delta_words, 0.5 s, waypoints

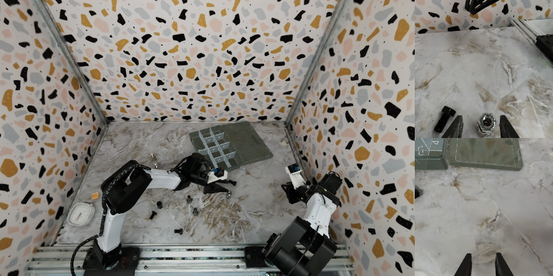R 346 760 382, -25 69 68, 94 0 35, 25. L 90 790 392, 93 35 -13, -15 1 -99, 37. Camera 883, 1 76 65, 100 -1 0

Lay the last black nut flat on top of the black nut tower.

R right 0 tipaway 0 open 1 L left 156 down 6 away 92 tipnear 1 ccw 23 tipleft 11 open 1
